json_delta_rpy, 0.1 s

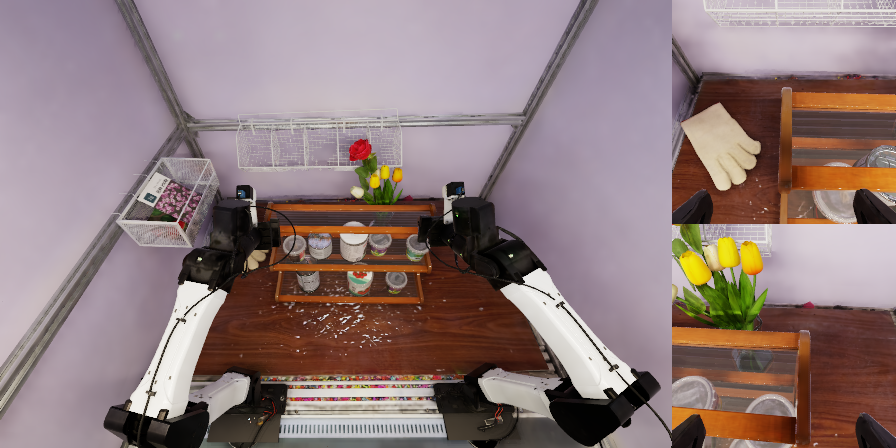R 343 -198 347, 86 6 -51, 6 -100 -2, 92. L 333 262 347, 84 -1 -54, -1 -100 1, 84. Camera -123 59 891, 64 1 -77, 0 -100 -1

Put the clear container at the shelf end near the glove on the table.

{"right": {"position": {"x": -8.4, "y": 3.8, "z": -12.8}, "rotation": {"roll": -0.3, "pitch": -0.1, "yaw": 0.0}, "grip": 1.00}, "left": {"position": {"x": -5.8, "y": -2.4, "z": -8.0}, "rotation": {"roll": -0.1, "pitch": -1.1, "yaw": -1.8}, "grip": 0.91}}
